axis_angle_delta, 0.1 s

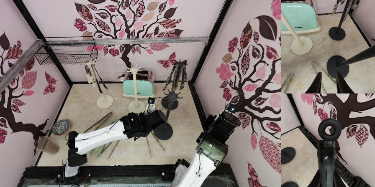R 174 -465 329, 64 -59 -48, -68 -74 0, 18. L 245 -154 263, 72 -28 -63, -29 -95 9, 26. Camera -108 -95 883, 64 0 -77, -2 -100 -2

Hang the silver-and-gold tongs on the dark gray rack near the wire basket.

right position: 0.0 0.0 0.0; rotation: -0.68 -0.73 -0.09 0.1; gripper: 0.0
left position: 0.3 0.7 -5.4; rotation: 0.29 0.92 0.27 12.4; gripper: 2.6
